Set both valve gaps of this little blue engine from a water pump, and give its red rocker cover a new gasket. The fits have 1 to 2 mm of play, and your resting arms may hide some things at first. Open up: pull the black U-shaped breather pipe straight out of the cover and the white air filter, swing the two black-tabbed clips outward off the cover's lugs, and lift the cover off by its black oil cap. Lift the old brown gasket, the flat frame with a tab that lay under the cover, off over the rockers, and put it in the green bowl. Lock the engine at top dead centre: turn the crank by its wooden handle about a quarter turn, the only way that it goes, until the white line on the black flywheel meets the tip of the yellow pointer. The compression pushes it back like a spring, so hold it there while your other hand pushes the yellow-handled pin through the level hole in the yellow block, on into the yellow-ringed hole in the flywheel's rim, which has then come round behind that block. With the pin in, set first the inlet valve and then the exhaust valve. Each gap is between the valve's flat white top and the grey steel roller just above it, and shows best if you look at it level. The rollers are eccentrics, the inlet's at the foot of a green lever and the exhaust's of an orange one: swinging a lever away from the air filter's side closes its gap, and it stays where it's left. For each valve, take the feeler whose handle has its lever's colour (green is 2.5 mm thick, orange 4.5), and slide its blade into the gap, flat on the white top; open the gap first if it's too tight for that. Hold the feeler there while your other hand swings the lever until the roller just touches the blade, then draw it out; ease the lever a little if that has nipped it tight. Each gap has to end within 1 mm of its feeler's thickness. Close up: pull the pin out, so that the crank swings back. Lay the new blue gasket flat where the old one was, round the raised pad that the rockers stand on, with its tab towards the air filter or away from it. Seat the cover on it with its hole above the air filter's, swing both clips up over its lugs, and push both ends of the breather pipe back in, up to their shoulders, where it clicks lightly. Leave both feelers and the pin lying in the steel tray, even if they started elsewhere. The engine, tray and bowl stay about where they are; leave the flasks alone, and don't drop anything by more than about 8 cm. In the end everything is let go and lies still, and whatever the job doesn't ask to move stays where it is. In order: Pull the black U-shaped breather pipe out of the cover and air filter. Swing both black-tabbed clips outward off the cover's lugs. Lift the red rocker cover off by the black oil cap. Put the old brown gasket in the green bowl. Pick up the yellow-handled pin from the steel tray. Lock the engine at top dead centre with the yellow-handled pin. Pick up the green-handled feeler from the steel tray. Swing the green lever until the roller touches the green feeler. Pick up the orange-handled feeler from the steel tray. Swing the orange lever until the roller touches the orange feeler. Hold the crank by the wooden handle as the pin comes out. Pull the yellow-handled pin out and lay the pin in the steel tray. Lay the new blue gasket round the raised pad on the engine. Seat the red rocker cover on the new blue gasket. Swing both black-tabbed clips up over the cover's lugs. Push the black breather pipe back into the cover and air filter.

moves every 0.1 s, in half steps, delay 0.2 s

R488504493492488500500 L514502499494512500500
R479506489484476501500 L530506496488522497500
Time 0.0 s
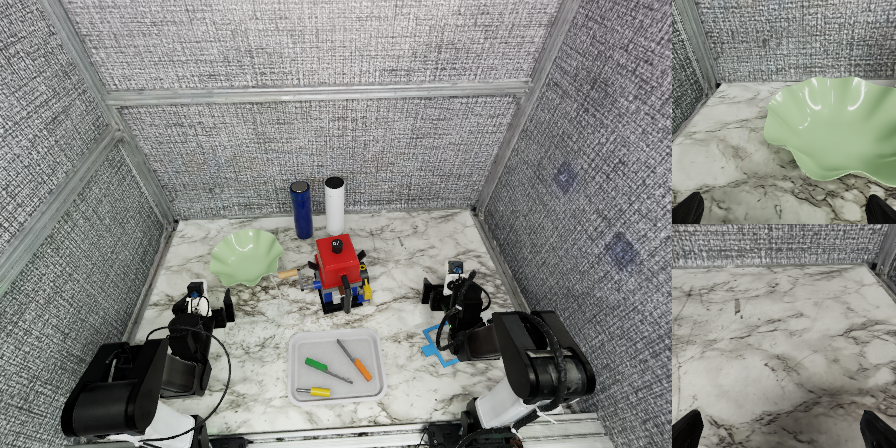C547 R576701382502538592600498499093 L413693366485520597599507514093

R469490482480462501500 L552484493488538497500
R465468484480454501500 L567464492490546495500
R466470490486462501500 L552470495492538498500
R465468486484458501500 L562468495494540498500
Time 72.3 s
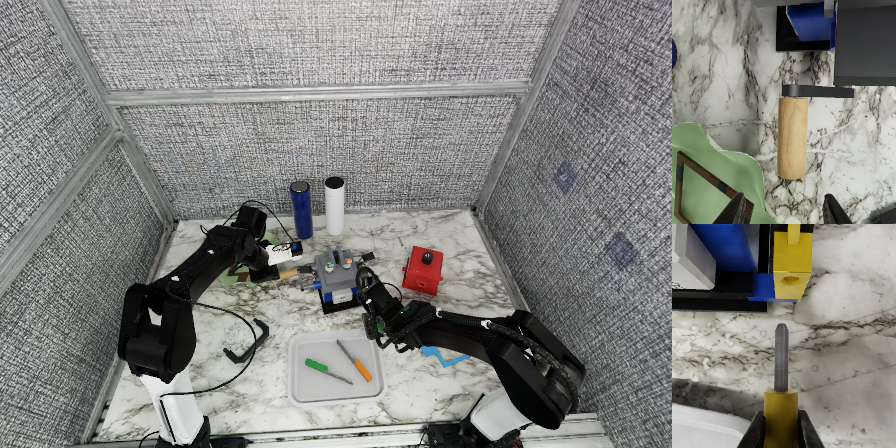C547 R527710356489587549596497527017 L456692383526592531527524407044

R502492506504506504490 L513498489492504496500
R500492506504504504490 L513500487492504496500
R502492506 L511502485492504496500
R502494504 L511502485492504496500
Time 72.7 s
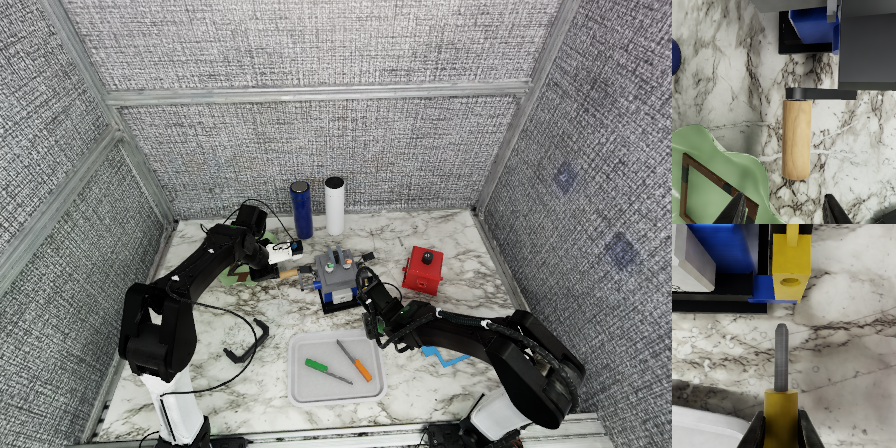C547 R527710356489586549596498526017 L456691383526591531526524407044

R502494502 L509502488492504496500
R500496500 L508500492494504496500
L504500496
hold
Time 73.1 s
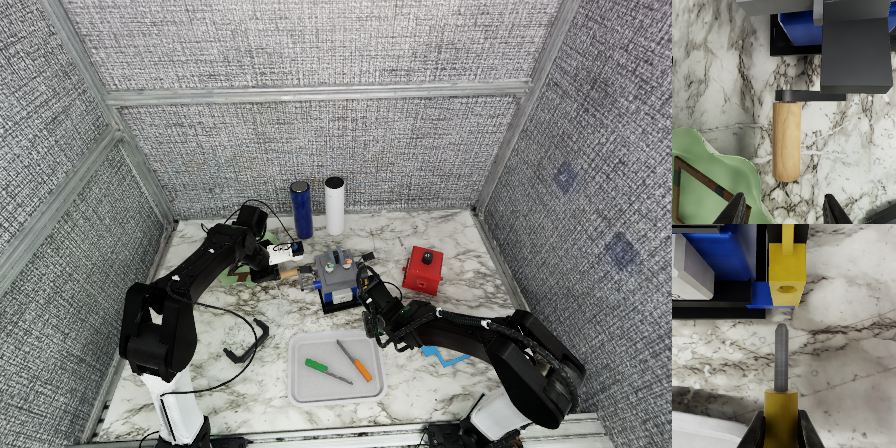C547 R527710357489586550597498525017 L457692382528592528526521406044

hold
hold
hold
R502502498
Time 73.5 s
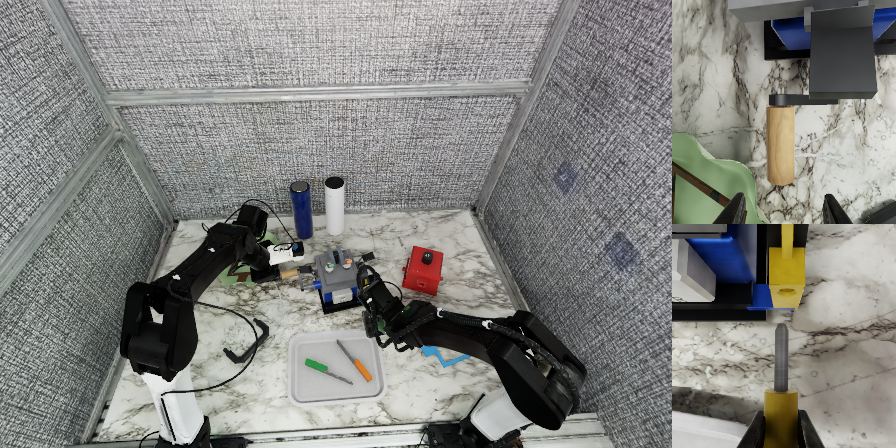C547 R527709357488585551597498525017 L458692381529592527525520405044

R502502498
R502502498
R502504498
R502504498
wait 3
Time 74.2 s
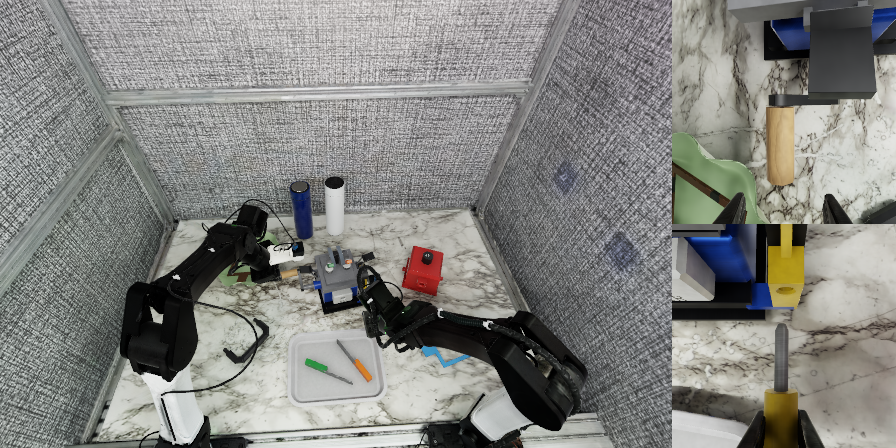C547 R527709357488585551597498525017 L458692381529592527525520405044

hold
R500502502502498498490 L511520519508496498500
R502504506504498498490 L520540537514492497500
R502506508506498498490 L520556535512494497500
R504508508506498498490 L519566525504494498500
R495504510502496500490 L509548517
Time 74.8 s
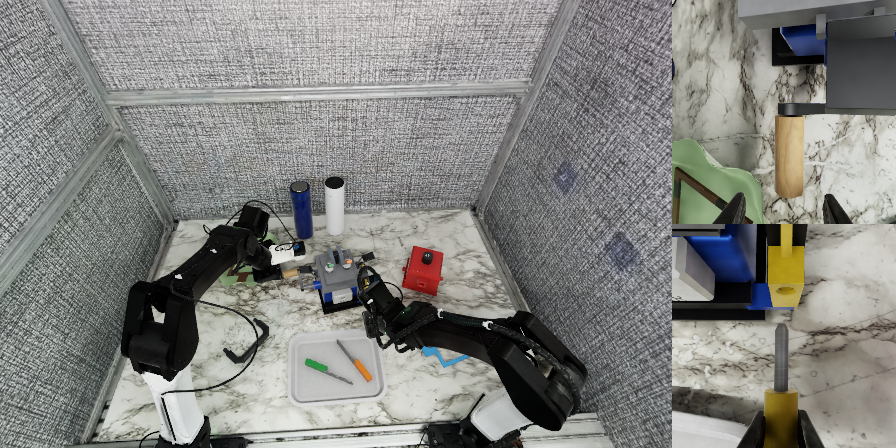C547 R527710357488585552597498525017 L460696384530590530525523406044

R487500509500496502490 L505530510502496502500
R485500511 L502514506502496502486
R483500513 L500510502500496502486
R489498517500498502490 L496510500500496502472
